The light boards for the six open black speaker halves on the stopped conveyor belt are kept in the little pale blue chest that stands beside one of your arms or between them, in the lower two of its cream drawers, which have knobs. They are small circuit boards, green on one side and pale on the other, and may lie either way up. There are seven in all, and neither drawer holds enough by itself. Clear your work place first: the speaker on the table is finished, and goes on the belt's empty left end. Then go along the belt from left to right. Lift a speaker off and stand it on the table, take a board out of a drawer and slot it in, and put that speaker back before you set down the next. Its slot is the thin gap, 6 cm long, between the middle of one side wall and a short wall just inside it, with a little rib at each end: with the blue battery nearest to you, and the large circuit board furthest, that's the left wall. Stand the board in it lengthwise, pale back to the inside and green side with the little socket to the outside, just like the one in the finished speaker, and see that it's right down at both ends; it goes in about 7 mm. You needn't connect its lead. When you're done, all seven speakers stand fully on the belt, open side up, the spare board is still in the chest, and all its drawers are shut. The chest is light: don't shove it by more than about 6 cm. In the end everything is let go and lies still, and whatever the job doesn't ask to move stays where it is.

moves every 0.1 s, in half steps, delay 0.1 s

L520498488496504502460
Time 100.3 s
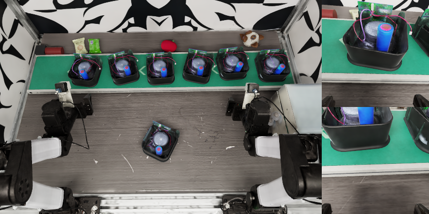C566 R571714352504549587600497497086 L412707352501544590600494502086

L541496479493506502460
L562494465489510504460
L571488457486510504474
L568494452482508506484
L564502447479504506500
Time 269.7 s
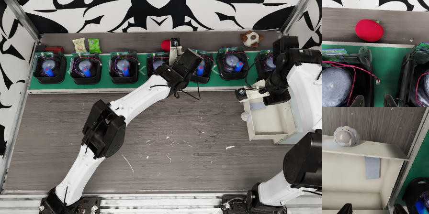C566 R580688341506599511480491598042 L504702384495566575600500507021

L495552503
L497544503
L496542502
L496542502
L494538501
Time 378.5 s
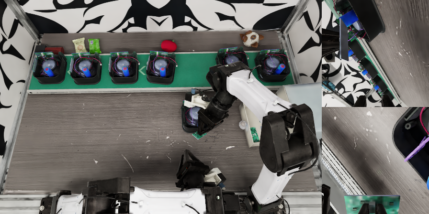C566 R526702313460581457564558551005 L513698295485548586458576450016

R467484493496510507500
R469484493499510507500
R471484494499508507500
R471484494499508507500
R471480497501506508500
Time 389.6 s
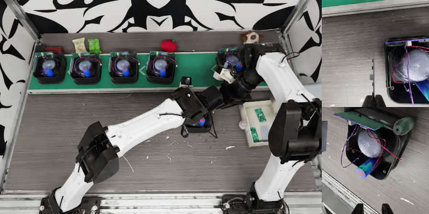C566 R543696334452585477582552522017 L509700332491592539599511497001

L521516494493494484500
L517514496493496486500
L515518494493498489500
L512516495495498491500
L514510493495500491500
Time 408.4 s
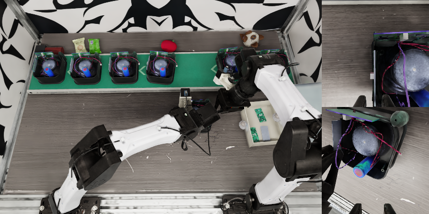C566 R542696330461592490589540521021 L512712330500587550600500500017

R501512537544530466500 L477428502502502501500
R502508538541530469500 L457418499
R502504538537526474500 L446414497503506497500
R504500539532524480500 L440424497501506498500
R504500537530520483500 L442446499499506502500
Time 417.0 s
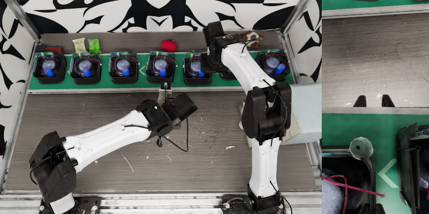C566 R542707382504595532600496502003 L496696328502588548600501495017

R497494526512498507498
R498498522509498508498
R499500520508498506497
R500502516506498505498
R501500514505498504498
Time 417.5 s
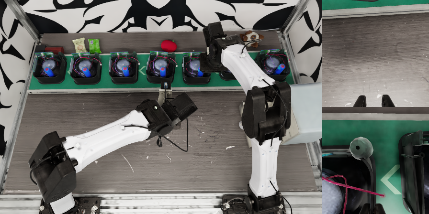C566 R541708383502594535600497502003 L496696328502588548600501495017

R503500513
R502498510
R502498510
R504498511
R502498510
R502498510
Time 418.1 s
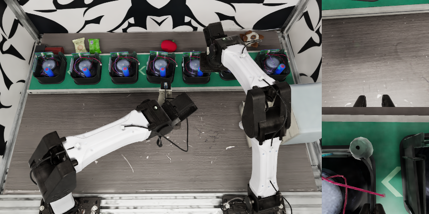C566 R541709384501594535600499502003 L496696328502588548600501495017

R499496507
R501496506
R500496503
R500496503
R500496503
R500496503
R500496503
R500496503
R500496503
R500496503
R500496503
R500496503
R500496503
R500496503
R500496503
R500496503
R500496503
R500496503
R500496503503500500515
R500496503503500500515
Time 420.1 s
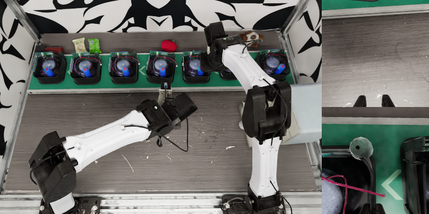C566 R541709385500593536600499503004 L496696328502588548600501495017

R500498500500500500511
R502502491
R504492485494500498500
R504482483494500498500
R504464483494500498500
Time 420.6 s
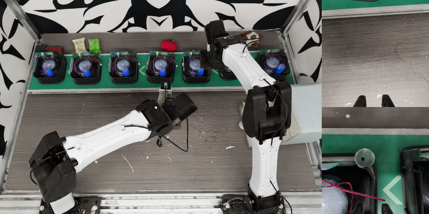C566 R541707387499592539600500503017 L496696328502588548600501495017

R503444484
R511434486
R521438484494500498500
R550454484491498498505
R572466484491496498505
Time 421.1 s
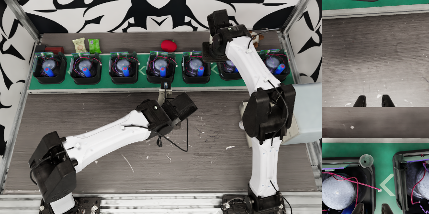C566 R542696388499591541600500502017 L496696328502588548600501495017

R571480483490494500500
R571488486490492500500
R564488491493488502500
R563492495495486503500
R560500493493484502500
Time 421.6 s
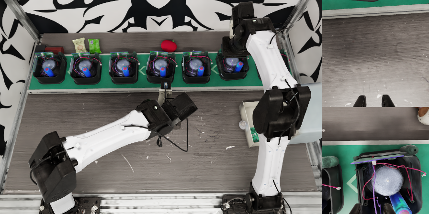C566 R560692389501592539600498501021 L496696328502588548600501495017

R558504493493486502500
R546510494493486502500
R532518493492486504500
R519524492491488505500
R512526492491488505500
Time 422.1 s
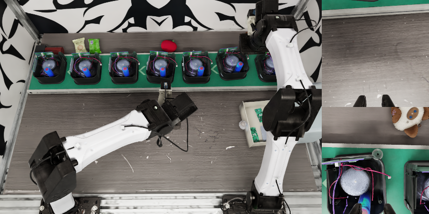C566 R573689391501591541600497504021 L496696328502588548600501495017

R508526491491490505500
R505524491491492505500
R505524491491492505500
R505524491491492505500
R505524491491494505500
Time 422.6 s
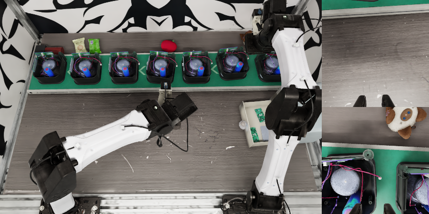C566 R578689391500591541600497507021 L496696328502588548600501495017

R502524491491494505500
R496524492491494505500
R492526491491494505500
R489526488491494505500
R489526488491496505500
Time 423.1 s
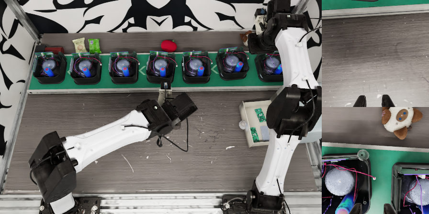C566 R580689391500591541600497508021 L496696328502588548600501495017

R489526488491496505500
R489526488491496505500
R490526490491496505500
R492524491492498504500
R495516493493498502500
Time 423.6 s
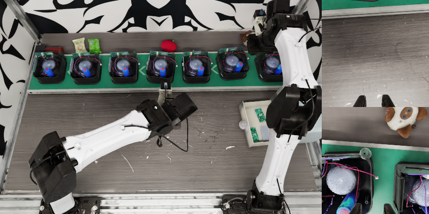C566 R579691391498592539600499509021 L496696328502588548600501495017

R497508495
R498502496
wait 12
R502496501
R502496501
R500516503
R499534504
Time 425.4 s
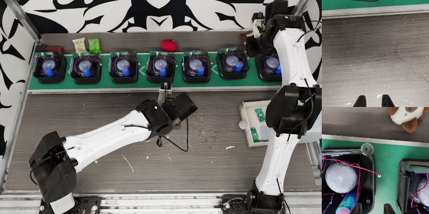C566 R578693390497593536600500510021 L496696328502588548600501495017

R499548507503498500500
R500538513506498499500
R500524518511498499500
R501510521513498500500
R500506518510498500500
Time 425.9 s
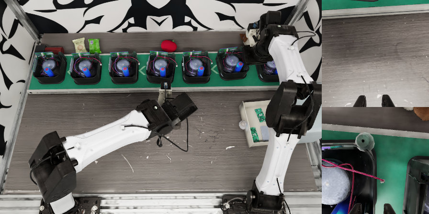C566 R578705388496595532599500511021 L496696328502588548600501495017

R499498517510500500500
R499500514510500500500
R498506509507500501500
R498500509507500501500
R500494513508500499500
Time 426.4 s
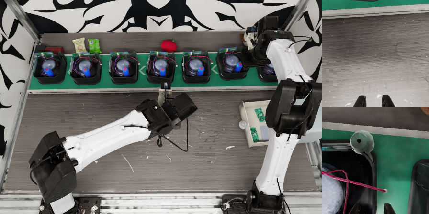C566 R578709389496594533599500511021 L496696328502588548600501495017

R500494513507500501500
R500494510507500501500
R499492507507500501500
R498492506
R499486507
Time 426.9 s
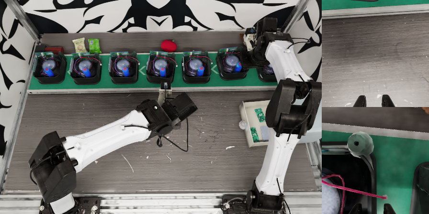C566 R578711389496594534599500511021 L496696328502588548600501495017

R500480510507500501500
R501480508507500501500
R499482507
R498482506
R497484503
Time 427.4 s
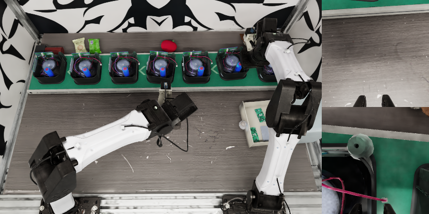C566 R578711390496593535599500511021 L496696328502588548600501495017

R499490502
hold
hold
hold
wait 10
R500502500497500500479
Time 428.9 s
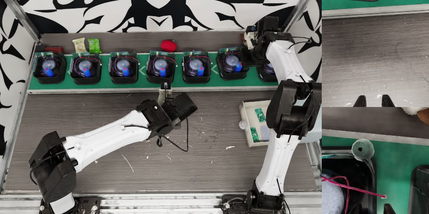C566 R578709390496593537599500511021 L496696328502588548600501495017

R501502498497500500479
R500502500498500499493
hold
R500494500
R503486500
R501468498
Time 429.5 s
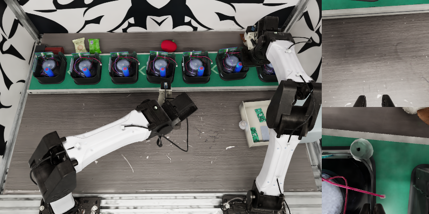C566 R578709390496593536599500511003 L496696328502588548600501495017

R501454498
R499436486
R497426475507500501498
R495418452510502500498
R492404437513502500498
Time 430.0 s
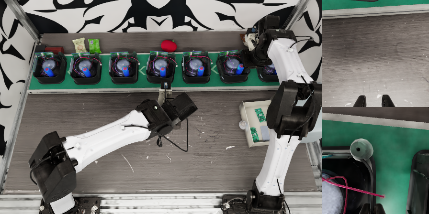C566 R578707385496595530599500511003 L496696328502588548600501495017

R491404438516502500498
R488412441518502500498
R487428440517502501498
R485442439514502501498
R473450444516502500498
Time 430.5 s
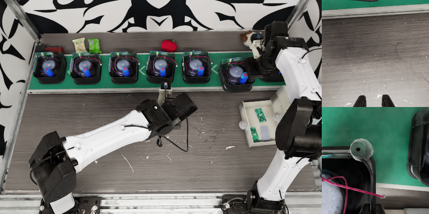C566 R577696368497595530599500511003 L496696328502588548600501495017

R461458447517500501498
R454464455517500501498
R446474461517502501498
R445484466519504502498
R444492467519506502498
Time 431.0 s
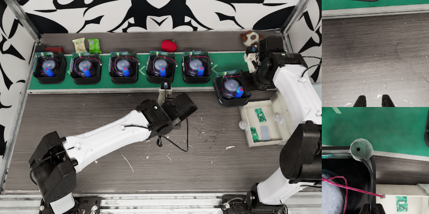C566 R569694353496596529599500513003 L496696328502588548600501495017

R443498466519508502498
R442500470519510502498
R443502474519512502498
R441506480520514504498
R439510486520518504498
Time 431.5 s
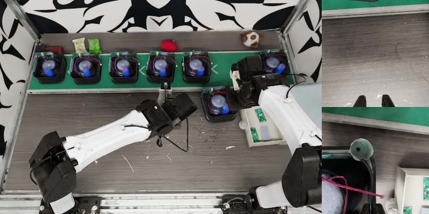C566 R557700340497596528599499514003 L496696328502588548600501495017

R438512491520518504498
R437516498520520504498
R442516504522520505498
R451508512521520506498
R461508520521518506497
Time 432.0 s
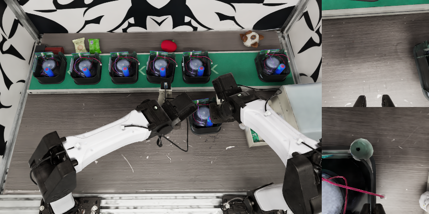C566 R545708332500596529599497510003 L496696328502588548600501495017

R470510524519516505498
R478510526517514504498
R485516524515510504498
R491516526515508504498
R491514526513508503498
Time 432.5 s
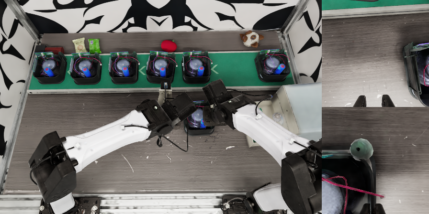C566 R541711331500595531600498505003 L496696328502588548600501495017

R491512526513506503498
R490510528513506503498
R491510526515504504498
R491510526513504503498
R493510525513504503498
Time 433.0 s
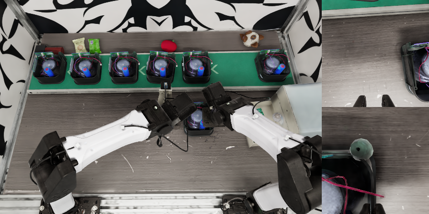C566 R541715331501595532600498504003 L496696328502588548600501495017

R491504526513504503498
R492500522513504503498
R494500521512504502498
R495498519512504502498
R495498519510504500498
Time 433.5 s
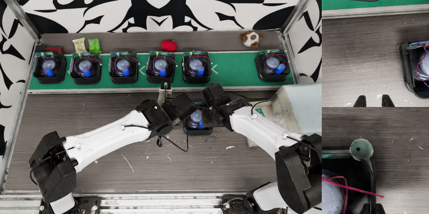C566 R541716332500594533600499504003 L496696328502588548600501495017

R495498519510504500498
R495498516509504502498
R497498513507504501498
R498498509
R498496506
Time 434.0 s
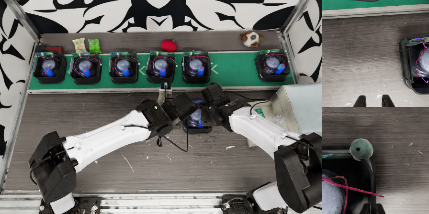C566 R541716334501593536600498502003 L496696328502588548600501495017

R497498503
hold
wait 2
R500500500 L500500500506506502500
R500504500 L501500498511512506500
R500506500 L503502497521524509500
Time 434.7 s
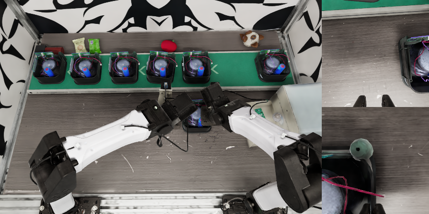C566 R540716335501593537600499502003 L496696328502587549600501495017

R500508500 L502498494527534512500
R500506500500498500515 L507488495534540512500
R501504498499498502515 L516472500539544509500
R503504497497498500511 L519466505543544507500
R506508487494498498500 L519468505543546507500
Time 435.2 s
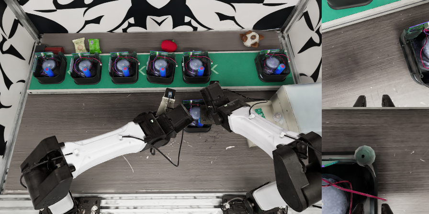C566 R539716337499592540600500502016 L495700327504580559596513476017

R508496484493498496500 L521468506543546507500
R510482482491498498500 L523466506543546507500
R508458484493498496500 L526464506543546507500
R505432488 L527462504545546506500
R506426489496496499500 L527462502545546506500
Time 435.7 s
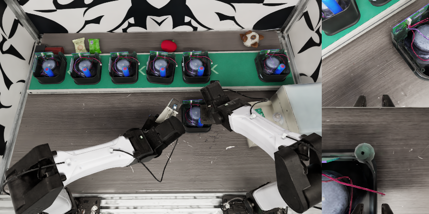C566 R539713336500592539600500502017 L495700327516568572585528455017

R513436485494494498500 L527460502545546506500
R526464472488480493500 L530458501546548504500
R535482467486468489500 L531456500546548504500
R544490466486456489500 L534456497544550503500
R544494466486448489500 L536454494543552501500
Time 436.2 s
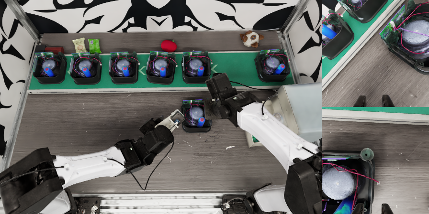C566 R542703336497592539600499509017 L496701326530554578566547442017

R542498465486442489500 L536452494544552500500
R540504460486438489500 L532452495544552500500
R538508456485436487500 L531452494544552500500
R538510454483434489500 L532454493544552500500
R537508455485434490500 L532458490544554503500
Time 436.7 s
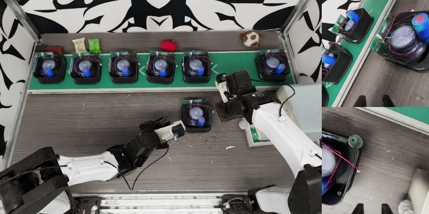C566 R551701334493594534593494537017 L498700325548541577545564438017

R537508455485434490500 L531464487543554504500
R535506454485434490500 L530472483543554507500
R532504454485432493500 L528476479543556507500
R531502456485432493500 L527476476543556507500
R531498459487434494500 L526476475543556507500
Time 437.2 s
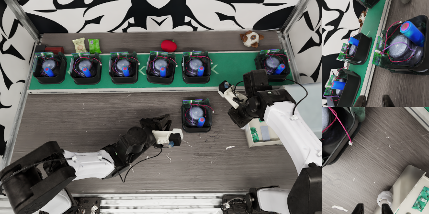C566 R559702331489596525574491566017 L500698326565530569523579444017

R529496462487434494500 L527476473543556507500
R530496463485434496500 L524478471543558507500
R530498463483434496500 L524480468542558509500
R530504457481434495500 L522482467542558509500
R528506456480434496500 L522482464542558509500
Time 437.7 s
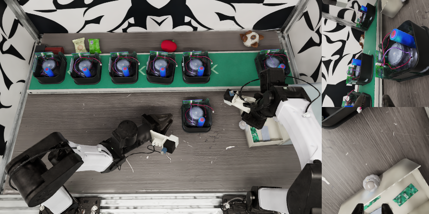C566 R568701328488598519547489587017 L502698325581523555503591458017

R528504453480434496500 L524482465542558509500
R531502456481436498500 L524480468543558507500
R528502456481438498500 L523478469542554506500
R519504458482450500500 L518484471532544505500
R515504460482456500500 L515490469523536503500
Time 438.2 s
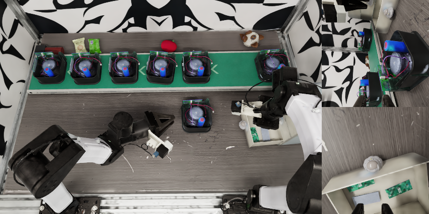C566 R575701325489599510515491598017 L503697324591520536487597480017

R513504462483462499500 L513494472516530503500
R515502463483466499500 L509498476513526503500
R515502463483468499500 L507498482510522503500
R511502465482476500500 L507500482507518501500
R511504465482478500500 L505500484503514500500
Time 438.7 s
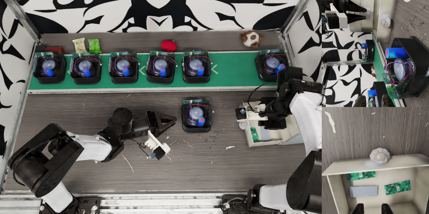C566 R578701324490599506495493600017 L505696322594519527483598491017

R511504465482476500500 L505500484501512498500
R509504464482480500500 L504498485501510498500
R505502465483484502500 L505498488501510498500
R501502467485490503500 L503498490501508498500
R497502469485492503500 L502498494
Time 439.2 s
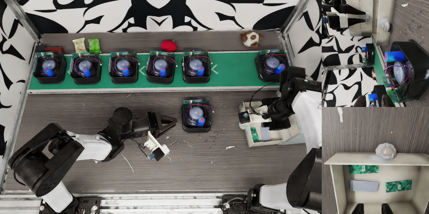C566 R580701323492600504486495599017 L505696320595519523482598493017

R497502469485494503500 L501498496
R497502469485496503500 L500496500
R496502471485496503500
R496502473486498504500
R496502479489498504500
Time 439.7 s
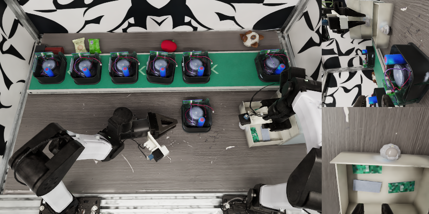C566 R580701321491600501483497599017 L505696320596519521482598493017

R499500486493500502500
R498500493
hold
hold
hold
